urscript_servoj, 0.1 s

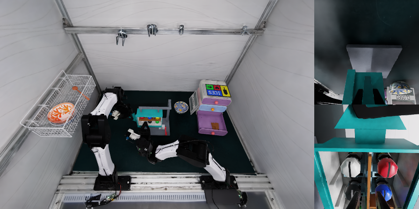R joints 72 131 76 53 73 -88, 307 127 149, 100 -1 -2, 2 1 100, 23. L joints -3 111 97 -77 25 -91, 363 224 144, -2 -42 -91, 100 -1 -2, 10. Camera -125 64 865, 64 -2 -76, -1 -100 1
servoj([1.2641, 2.2909, 1.3190, 0.9257, 1.2684, -1.5385]) # right
rq_move(189) # right
servoj([-0.0446, 1.9350, 1.6987, -1.3382, 0.4293, -1.5946]) # left
rq_move(226) # left

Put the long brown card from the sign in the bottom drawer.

servoj([1.2458, 2.2797, 1.3299, 0.8856, 1.2580, -1.5082]) # right
rq_move(187) # right
rq_move(255) # left
